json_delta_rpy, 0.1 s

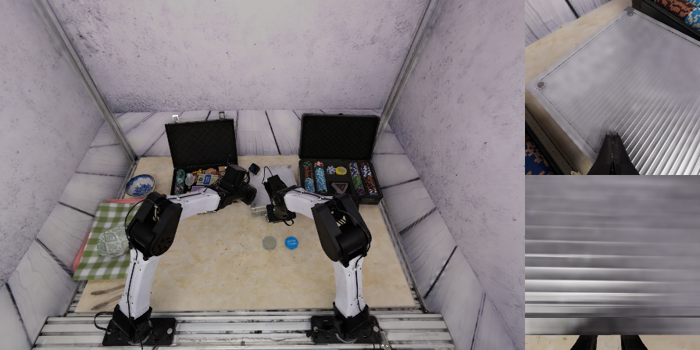R 387 -127 27, 29 4 -95, 15 -99 1, 18. L 487 -27 78, 59 -48 -65, -64 -77 -1, 0. Camera -133 -58 884, 65 0 -76, -1 -100 0

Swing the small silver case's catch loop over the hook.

{"right": {"position": {"x": -1.7, "y": -0.1, "z": 3.7}, "rotation": {"roll": -0.2, "pitch": 1.1, "yaw": 0.0}, "grip": 0.19}}
